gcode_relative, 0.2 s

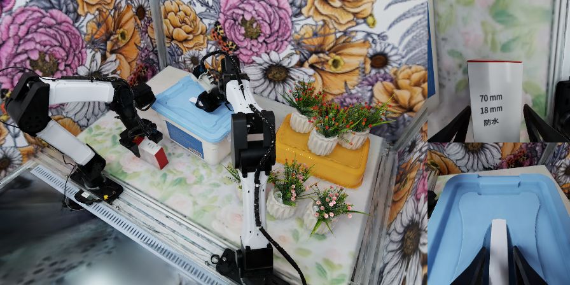R 385 101 190, 10 76 -64, 99 -14 0, 39. L 179 217 77, -2 -27 -96, -100 4 1, 77. Camera -265 -341 810, 59 35 -73, 51 -86 0

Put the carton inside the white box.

T1 G91 G1 X0.4 Y0.0 Z0.7 A0.0 B0.0 C0.0 S39.7
T2 G91 G1 X1.3 Y-0.1 Z1.2 A-0.1 B0.0 C0.4 S77.9
